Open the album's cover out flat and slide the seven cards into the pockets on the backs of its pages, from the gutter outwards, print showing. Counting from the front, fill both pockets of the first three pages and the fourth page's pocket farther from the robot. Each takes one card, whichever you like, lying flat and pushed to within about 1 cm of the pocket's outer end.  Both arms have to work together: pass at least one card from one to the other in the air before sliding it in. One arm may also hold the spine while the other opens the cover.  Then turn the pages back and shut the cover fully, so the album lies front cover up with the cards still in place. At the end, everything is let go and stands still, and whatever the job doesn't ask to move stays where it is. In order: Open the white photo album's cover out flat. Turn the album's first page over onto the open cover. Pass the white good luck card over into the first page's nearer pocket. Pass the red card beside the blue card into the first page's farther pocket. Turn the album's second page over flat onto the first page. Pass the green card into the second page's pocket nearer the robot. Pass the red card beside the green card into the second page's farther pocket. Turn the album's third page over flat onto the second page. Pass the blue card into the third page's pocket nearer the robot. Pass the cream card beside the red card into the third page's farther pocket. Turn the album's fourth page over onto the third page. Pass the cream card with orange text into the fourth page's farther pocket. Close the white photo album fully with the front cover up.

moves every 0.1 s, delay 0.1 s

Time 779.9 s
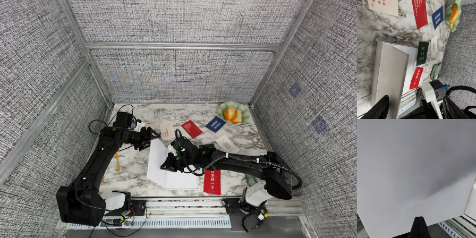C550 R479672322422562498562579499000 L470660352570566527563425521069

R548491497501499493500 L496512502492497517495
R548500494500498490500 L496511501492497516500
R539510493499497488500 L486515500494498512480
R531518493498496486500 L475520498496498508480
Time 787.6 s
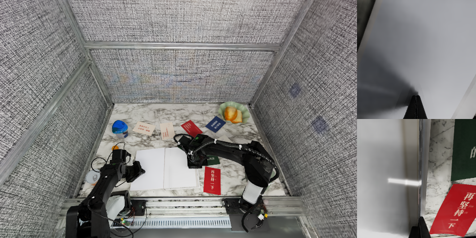C550 R525701333509600498600491502000 L450708329549582530570442542000

R488496502502500504500 L498507491496500502500
R488494502501500504500 L498507491496500502500
R488492502501500505500 L498507491496500502500
R487486502501500507500 L498507491496500502500
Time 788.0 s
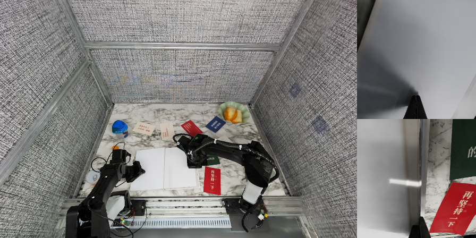C550 R525700333510600499600490502000 L450708329549582530570442542000

R485480502501499509500 L498507491496500502500
R481468502501499517500 L498507491496500502500
R476458502501499525500 L498507491496500502500
R470454501501500532500 L498507491496500502500
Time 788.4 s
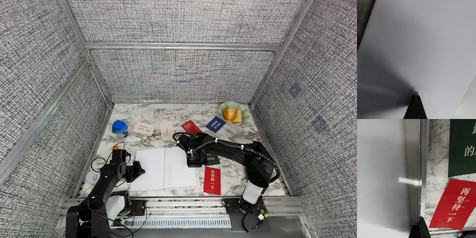C550 R524696333507600499600493502000 L450708329549582530570442542000

R465454501501499535500 L498507491496500502500
R462459501500498535500 L498507491496500502500
R459464501500497535500 L498507491496500502500
R458469501500497533500 L498507491496500502500
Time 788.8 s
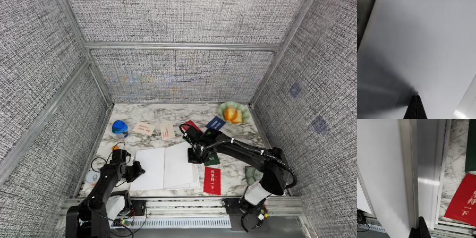C550 R517683333478598500598522500000 L450708329549582530570442542000

R464474499499498529500 L498507491496500502500
R472479498499498523500 L498507491496500502500
R478482498499499519500 L498507491496500502500
R482484499500500516500 L498507491496500502500
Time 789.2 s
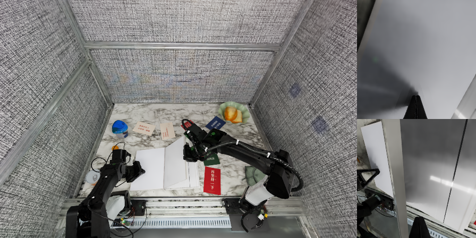C550 R505677333453588498588547502000 L450708329549582530570442542000

R486486499500500514500 L498507491496500502500
R488488499500500512500 L498507491496500502500
R490489500500500511500 L498507491496500502500
R491489500500500511500 L498507491496500502500
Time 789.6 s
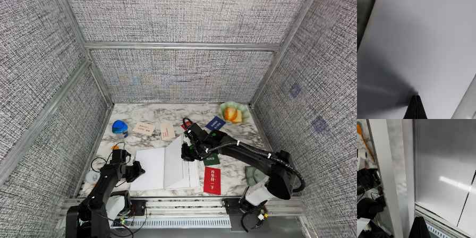C550 R501675333445584498584555501000 L450708329549582530570442542000

R492489500500500510500 L498507491496500502500
R493489499501500510500 L498507491496500502500
R495490500501500508500 L498507491496500502500
R498492499501500506500 L498507491496500502500
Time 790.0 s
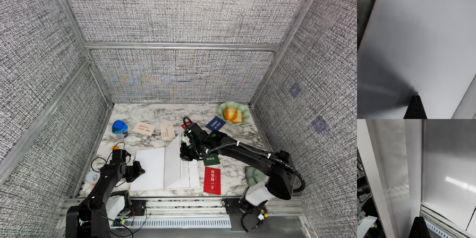C550 R499674333440580498580560500000 L450708329549582530570442542000

R499492499501499505500 L498507491496500502500
R501493499501499504500 L498507491496500502500
R501494499501499504500 L498507491496500502500
R501494499501499504500 L498507491496500502500
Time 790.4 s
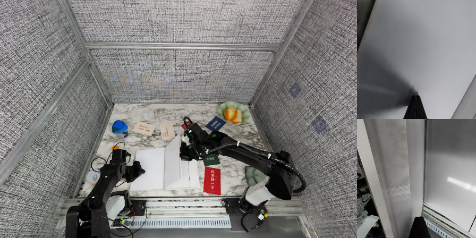C550 R498673333439579498579561500000 L450708329549582530570442542000

R501495499501500503500 L498507491496500502500
R501496499 L498507491496500502500
L498507491496500502500
L498507491496500502500
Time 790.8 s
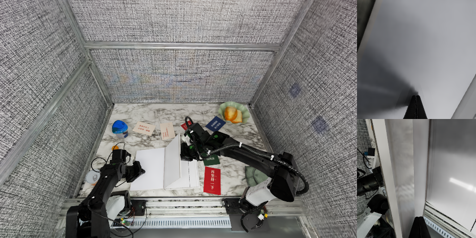C550 R498671332436577498577564502000 L450708329549582530570442542000

L498507491496500502500
L498507491496500502500
L498507491496500502500
L499492492496500502500
L499477492496500502500
L499467493496500502500
